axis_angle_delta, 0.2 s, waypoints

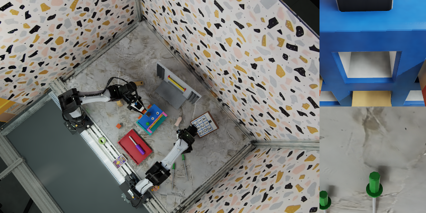R 359 -313 77, -21 -36 -91, 87 -50 -1, 35. L 336 35 144, 14 -90 -42, -99 -15 -1, 25. Camera 289 -169 1508, 10 12 -99, 76 -65 0

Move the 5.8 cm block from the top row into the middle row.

right position: 0.0 0.0 0.0; rotation: -0.27 0.85 0.46 0.1; gripper: 3.6
left position: 0.3 -0.8 0.0; rotation: -0.59 0.22 -0.78 1.2; gripper: 0.0
